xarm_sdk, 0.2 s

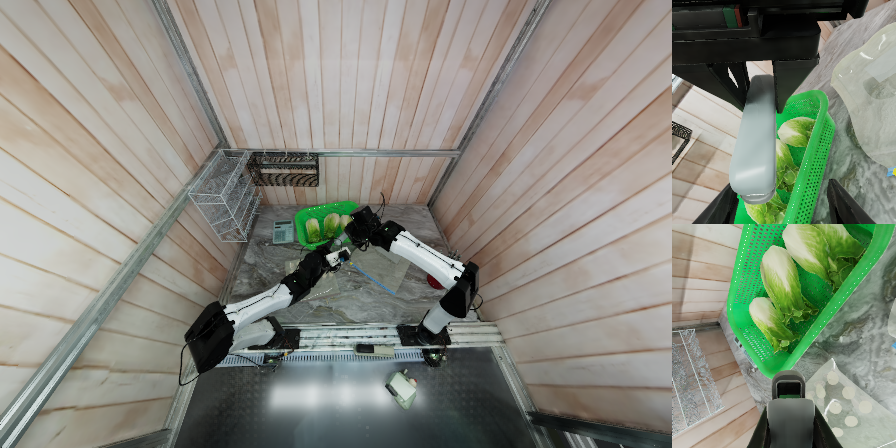R 351 -1 247, 60 38 -71, -47 -55 -69, 24. L 292 53 225, 83 -52 -18, -48 -52 -71, 59. Camera -128 64 886, 63 -2 -77, -2 -100 0
right.set_servo_cartesian([351.4, -1.3, 247.2, -135.8, -8.4, -49.0])
right.set_gripper_position(223)
left.set_servo_cartesian([292.4, 52.5, 224.7, -104.6, -43.1, -112.1])
left.set_gripper_position(538)

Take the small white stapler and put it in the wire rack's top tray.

right.set_servo_cartesian([351.6, -1.1, 247.4, -135.7, -8.4, -49.0])
right.set_gripper_position(164)
left.set_servo_cartesian([302.4, 43.7, 245.3, -100.5, -43.9, -115.4])
left.set_gripper_position(549)
